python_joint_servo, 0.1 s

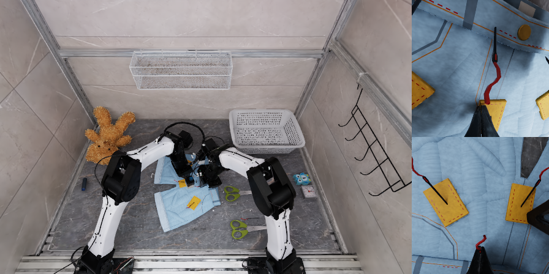R joints 31 115 80 -46 -24 -85, 309 -41 45, -10 41 -91, 90 43 10, 0. L joints -30 134 108 -64 17 32, 364 31 26, -14 -23 -96, -87 -43 24, 0. Camera -120 -49 883, 65 -1 -76, -1 -100 1
right.servo_j([0.544, 2.015, 1.388, -0.806, -0.412, -1.483])
right.gripper.move(0.000)
left.servo_j([-0.526, 2.332, 1.879, -1.117, 0.297, 0.560])
left.gripper.move(0.000)

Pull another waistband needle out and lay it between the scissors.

right.servo_j([0.548, 1.980, 1.393, -0.827, -0.444, -1.464])
left.servo_j([-0.531, 2.366, 1.875, -1.105, 0.292, 0.562])
